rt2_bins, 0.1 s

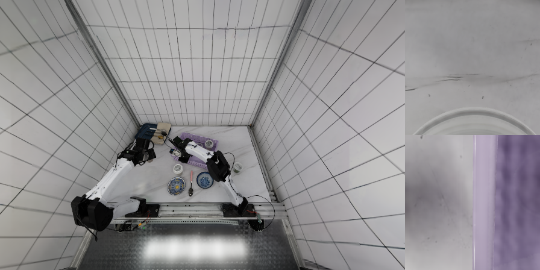R 324 60 71, 12 14 -98, 95 -30 7, 6. L 295 302 182, 51 24 -83, 41 -91 -1, 72. Camera -127 -78 901, 64 0 -77, 0 -100 0

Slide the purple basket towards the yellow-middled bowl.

0 129 127 127 127 127 127 255 128 128 128 128 128 128 69
